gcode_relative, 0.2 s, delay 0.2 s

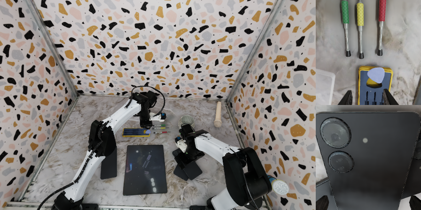R 233 -218 31, 1 -1 -100, 51 -86 1, 100. L 434 3 68, 8 -16 -98, -99 -12 -6, 40. Camera -99 -40 831, 68 -1 -74, 1 -100 3

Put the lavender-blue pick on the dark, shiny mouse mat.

T1 G91 G1 X-0.2 Y-0.6 Z0.1 A0.0 B0.0 C0.0 S99.9
T2 G91 G1 X0.3 Y0.3 Z0.6 A-0.3 B-0.2 C0.2 S40.0
